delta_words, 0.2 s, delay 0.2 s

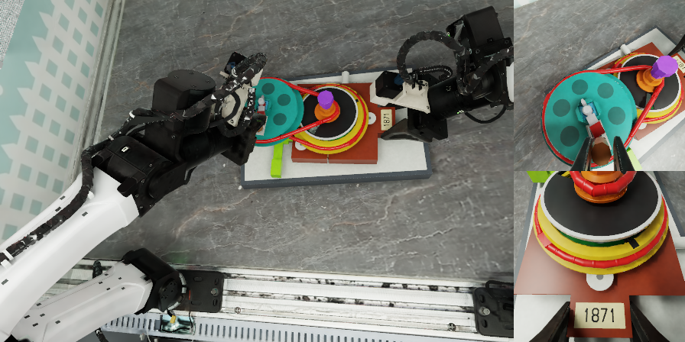R 107 661 305, -73 68 5, 8 1 100, 50. L -120 564 286, 42 71 57, 81 -1 -59, 16. Camera 712, -19 93 32, 98 20 0

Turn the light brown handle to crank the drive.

R right 0 tipaway 0 close 41 L left 34 up 8 away 54 tipaway 3 ccw 1 tipleft 2 close 16
